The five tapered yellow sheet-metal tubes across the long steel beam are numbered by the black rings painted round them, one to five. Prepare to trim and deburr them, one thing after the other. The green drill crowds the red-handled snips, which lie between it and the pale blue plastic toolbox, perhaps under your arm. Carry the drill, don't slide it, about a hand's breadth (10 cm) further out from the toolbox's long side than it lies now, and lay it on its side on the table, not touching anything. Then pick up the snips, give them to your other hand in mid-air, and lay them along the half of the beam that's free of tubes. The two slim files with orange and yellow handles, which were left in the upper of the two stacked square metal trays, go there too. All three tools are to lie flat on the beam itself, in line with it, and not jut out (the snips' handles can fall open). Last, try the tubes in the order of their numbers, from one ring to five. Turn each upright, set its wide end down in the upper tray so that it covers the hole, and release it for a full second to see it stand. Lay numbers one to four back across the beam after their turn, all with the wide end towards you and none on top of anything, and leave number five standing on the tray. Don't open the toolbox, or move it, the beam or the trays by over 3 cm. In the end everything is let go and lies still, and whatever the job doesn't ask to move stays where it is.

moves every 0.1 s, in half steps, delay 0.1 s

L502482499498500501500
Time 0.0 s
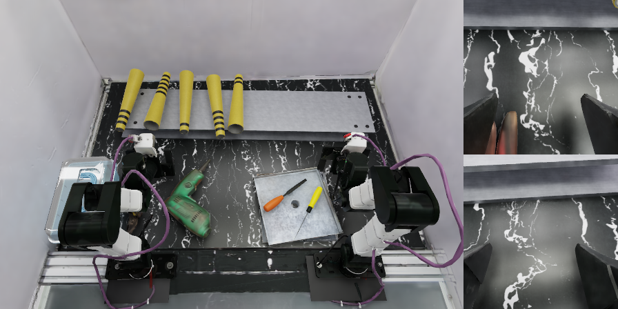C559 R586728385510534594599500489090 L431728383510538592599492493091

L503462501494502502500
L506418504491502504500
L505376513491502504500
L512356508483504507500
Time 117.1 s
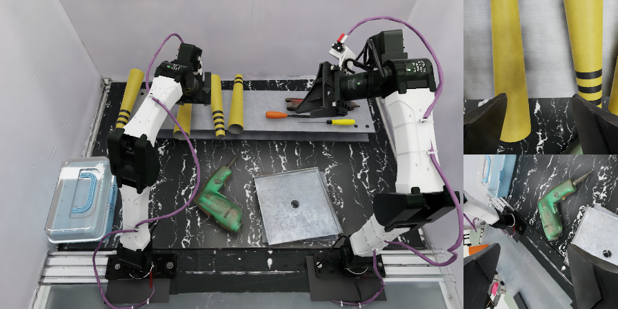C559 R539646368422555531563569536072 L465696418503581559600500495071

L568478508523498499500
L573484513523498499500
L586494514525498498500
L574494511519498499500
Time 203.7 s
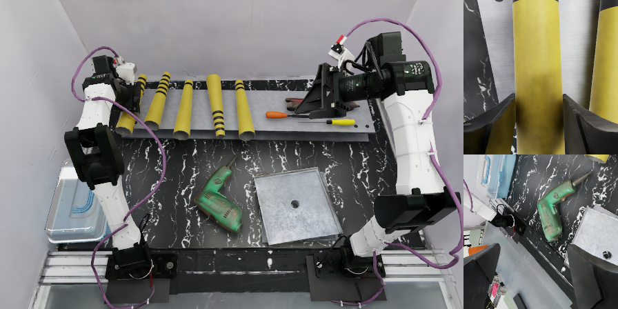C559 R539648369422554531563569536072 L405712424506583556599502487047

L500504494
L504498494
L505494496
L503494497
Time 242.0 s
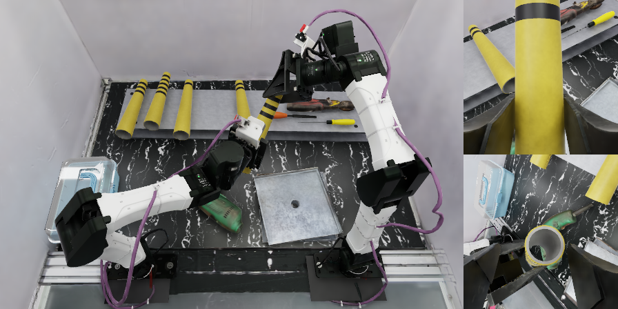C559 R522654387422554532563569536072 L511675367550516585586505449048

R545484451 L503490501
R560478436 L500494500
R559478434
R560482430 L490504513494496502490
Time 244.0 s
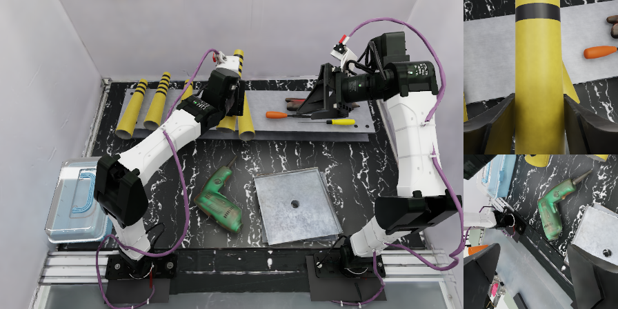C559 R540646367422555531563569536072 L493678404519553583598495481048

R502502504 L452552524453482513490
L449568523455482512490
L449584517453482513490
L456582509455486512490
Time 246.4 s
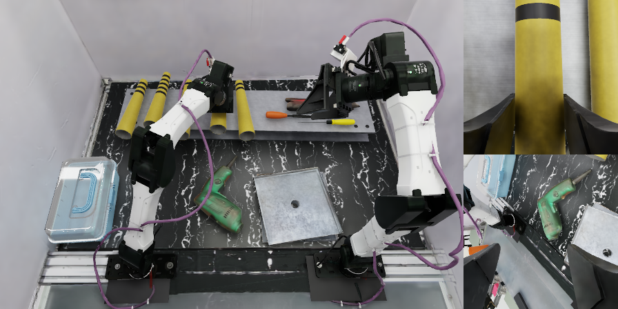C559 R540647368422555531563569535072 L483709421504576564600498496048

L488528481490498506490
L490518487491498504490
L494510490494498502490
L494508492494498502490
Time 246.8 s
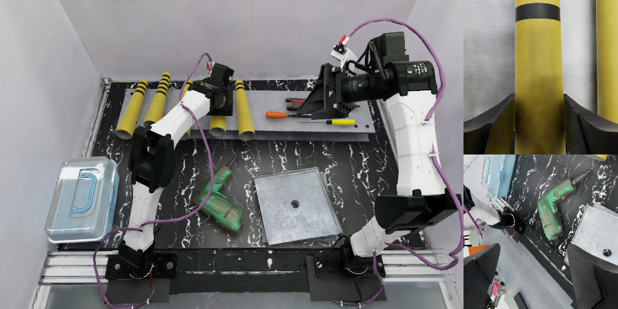C559 R540647368422555531563569535072 L483711420503578562600500496048

L495506493
L496504495
L497502497
hold
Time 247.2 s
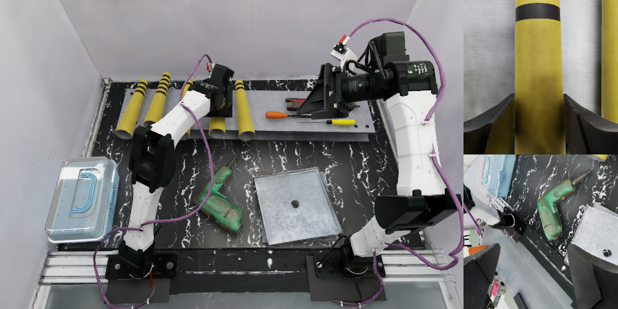C559 R540647368422555531563569536072 L482713419502580560600501496048

L499496503
L500494504
L500494504
L500494504
L502496504
L501494502
L501494502
L502494504
L501502502
L501510502
L501514502503502501490
L501520502
L501520502
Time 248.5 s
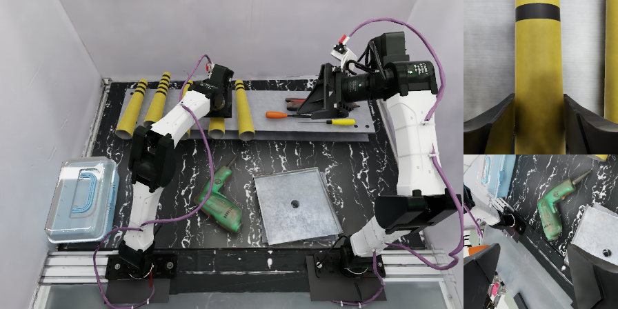C559 R540647368422555531563569536072 L482713419501580560600501497048

L502514504
L502508504
L502506504
L502508504502502499526
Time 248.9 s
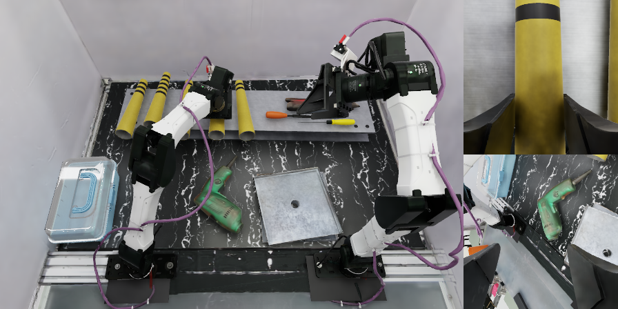C559 R540647368422555531563569536072 L482715419501580560600501497048

L501508502502502499526
L501506502500502500525
L499506498
L498502496
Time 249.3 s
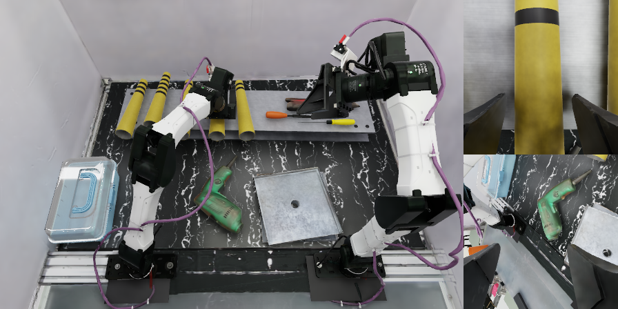C559 R540647368422555531563569536072 L482715419501579561600500497072

L498502496
L498502496
L498502496
L500502496
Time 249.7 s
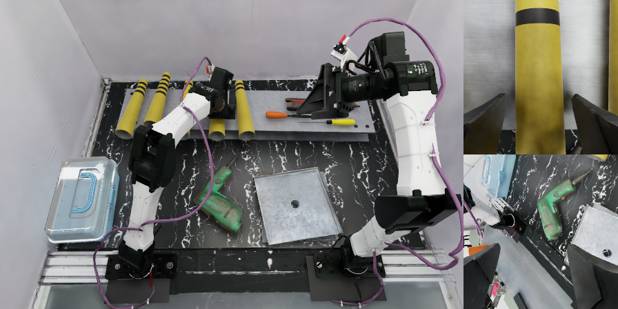C559 R540647368422555531563569536072 L482715419501579561600501497072

L501482491
L501464487
L502426478
L503390475
L505360470
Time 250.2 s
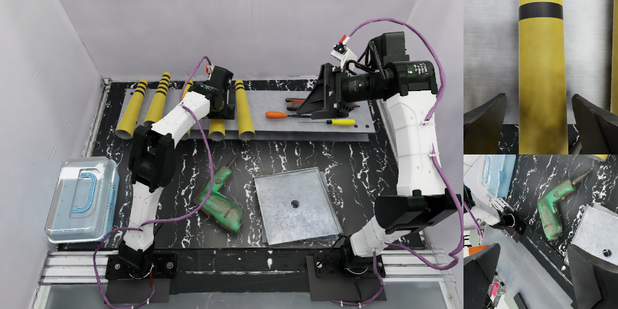C559 R540647368422555531563569536072 L481713418500580559600502497072

L504352462
L470380465
L443414467
L440456471493502503500
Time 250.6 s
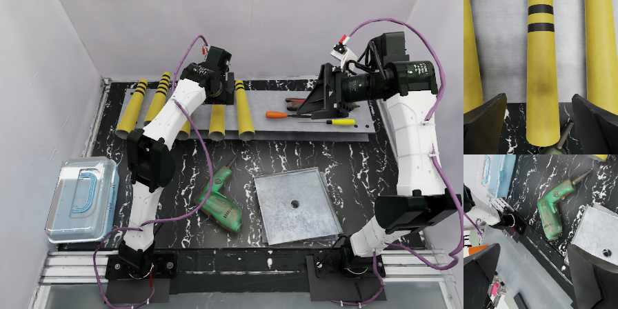C559 R540647368422555531563569536072 L480694417502578562600500496072

L428476482494504502500
L417488493496504502500
L415496498497506499500
L447482507503506497500
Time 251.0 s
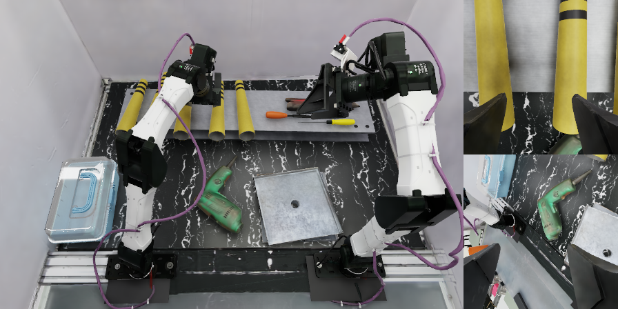C559 R540647368422555531563569536072 L466696416498582557600504497072

L450478514508508494500
L450476516510510494500
L438482517508512494500
L454476515508510494500
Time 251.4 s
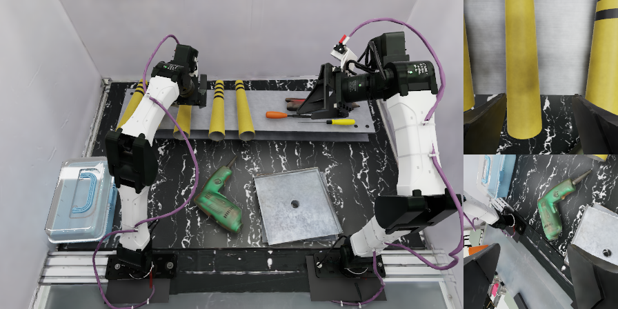C559 R540647368422555531563569536072 L457698417499583555600504496072

L446476520510508494500
L445480518508510494500
L436484518508510494500
L456480514508510494500
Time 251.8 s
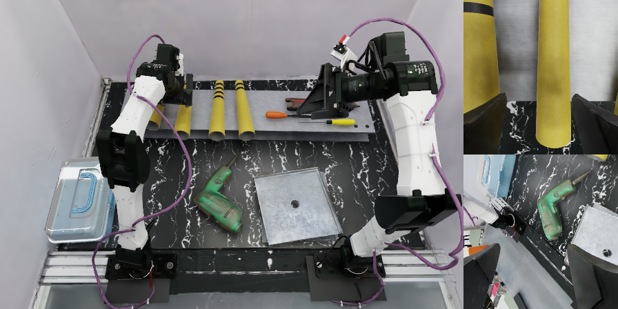C559 R540647368422555531563569536072 L445699421501583555600503495072

L452482515509508496496
L462482513507510497500
L463484515507510495500
L470486512507510495500
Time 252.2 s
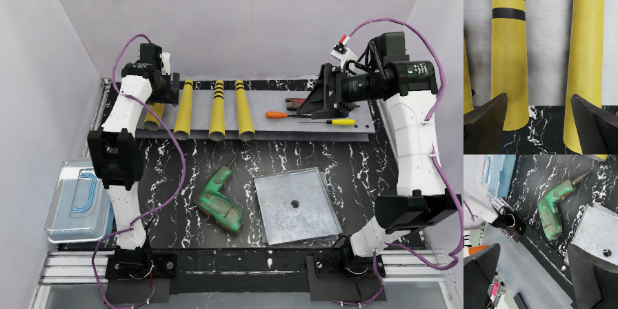C559 R540647368422555531563569536072 L436700422500583556600503495070

L469488515507508495500
L486488514507506495500
L495488513507508495500
L499490513505508496500
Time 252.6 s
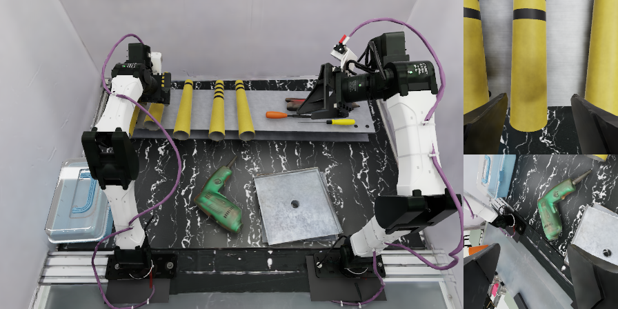C559 R540647368422555531563569536072 L430700423501583556600503494070

L495490515505506496500
L492492516505504496500
L490494517505504496500
L492496516505504496500
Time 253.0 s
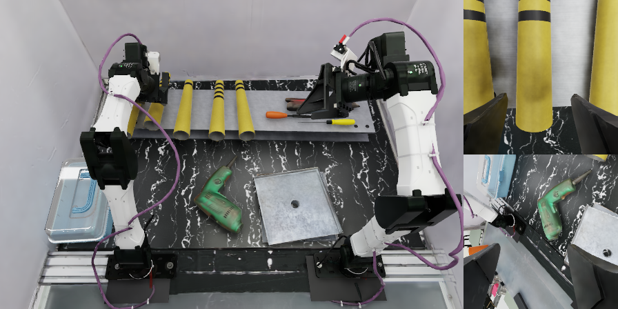C559 R540647368422555531563569536072 L428700423502583556600503492070

L495496515505504496500
L502494514505504496500
L506494515505504496500
L511494515505504496500
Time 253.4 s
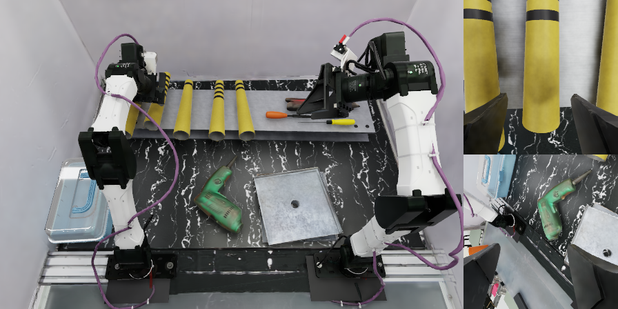C559 R540647368422555531563569536072 L425700423502583556600503492070

L511494515505504496500
L511494515505504496500
L510494513505504496500
L506494510
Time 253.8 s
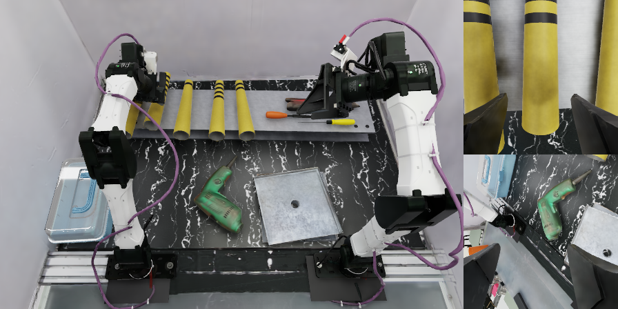C559 R540647368422555531563569536072 L426700424503583556600502491070

L505494507
L502496504
hold
hold
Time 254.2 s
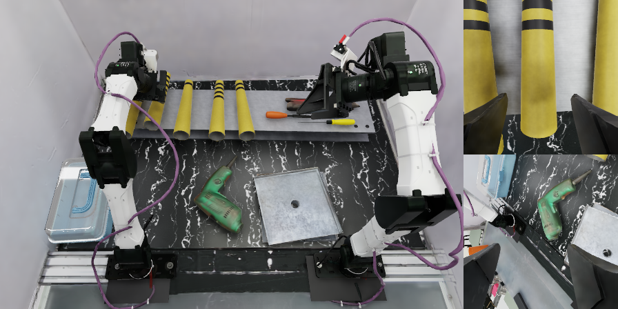C559 R540647368422555531563569536072 L427699425505581558600501490070

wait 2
L500506504
L498512512
L499538524
L500562532
L501560528
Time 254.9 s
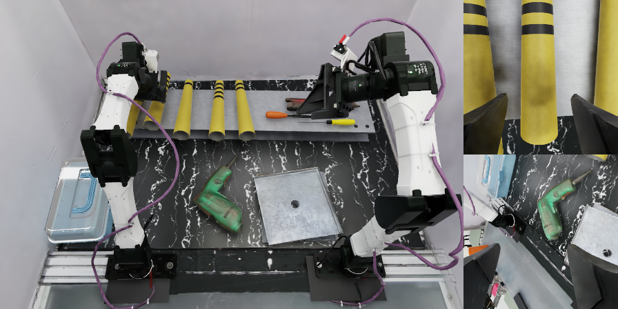C559 R540647368422555531563569536072 L427702427505581558599501490070

L501564528
L502568525
L502562521
L504560514
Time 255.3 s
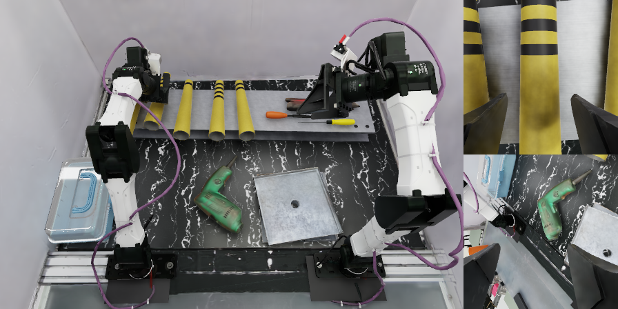C559 R540647368422555531563569536072 L427710432505581559600501490070

L502542504
L502524499
L502516495
L501514493
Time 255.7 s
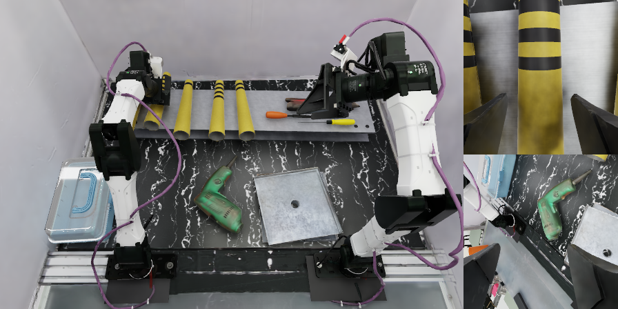C559 R540647368422555531563569536072 L427714434505581559600501490070

L502516490
L502516490
L502514490
L501508493
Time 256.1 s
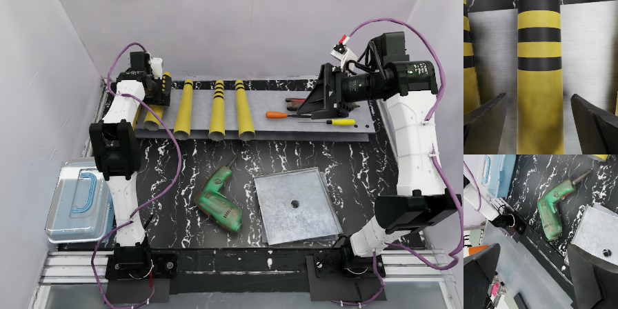C559 R540647368422555531563569536072 L427715434505581558600501490070

L498504496498498501460
L499502498498498501460
L498498501500498500460
L498498501500498500460
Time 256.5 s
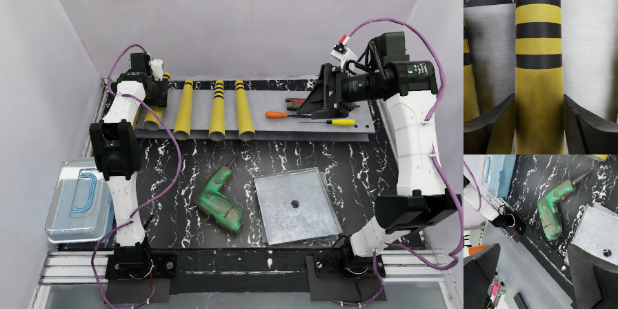C559 R540647368422555531563569536072 L427716434505582558600501490046

L498498501500498500460
L498498501500498500460
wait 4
L501478491
L500458485
L497432473
L497404462
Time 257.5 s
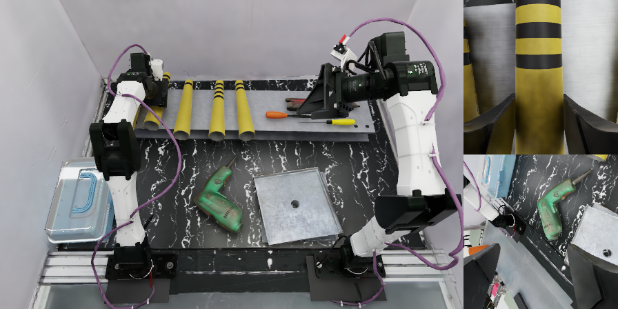C559 R540647368422555531563569536072 L427716433505582557600501490046

L497382456
L501358454507502501490
L502340458512502502490
L504336457513502501490
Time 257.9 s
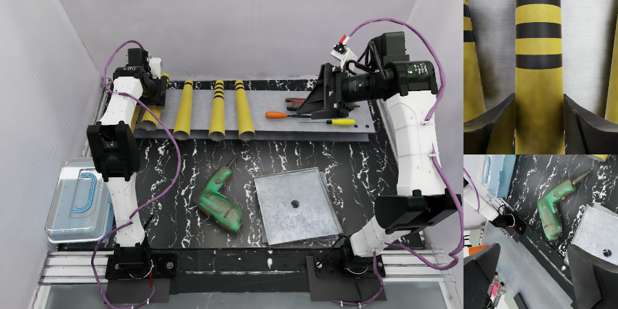C559 R540647368422555531563569536072 L427709428505585553600500490046

L503370464512502502490
L527398467514506503490
L556420473515510505490
L580422478520514507490
